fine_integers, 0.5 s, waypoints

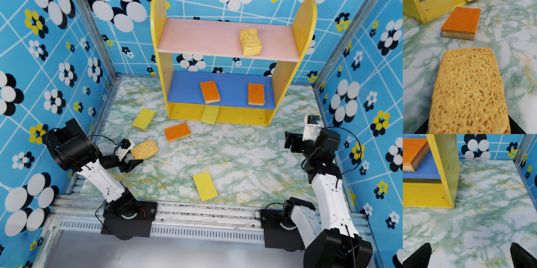R 296 -341 163, 87 0 -49, 0 -100 0, 89. L 235 329 13, 52 -72 -46, -81 -59 0, 68. Camera -175 25 871, 53 2 -85, 6 -100 1
29632,-34053,16315,-27130,36,-15790,8913,23526,32851,1288,20927,-10636,12644,6800

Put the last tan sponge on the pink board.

29628,-34052,16317,-27123,48,-15791,8972,23526,32851,1288,20923,-10614,12636,5309
